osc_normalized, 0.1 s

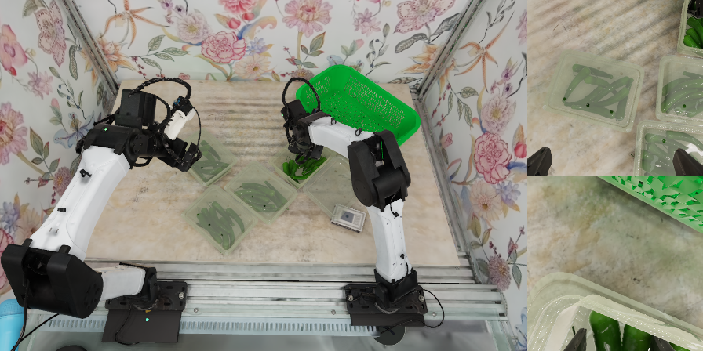R 458 -133 24, 38 -19 -90, -35 -94 5, 46. L 317 211 230, 51 -33 -80, -55 -84 -1, 89. Camera -148 13 885, 51 0 -86, 1 -100 1

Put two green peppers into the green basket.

[0.000, 0.000, 0.000, 0.000, 0.000, 0.000, 0.12, 0.000, 0.000, 0.000, 0.000, 0.000, 0.000, -0.93]
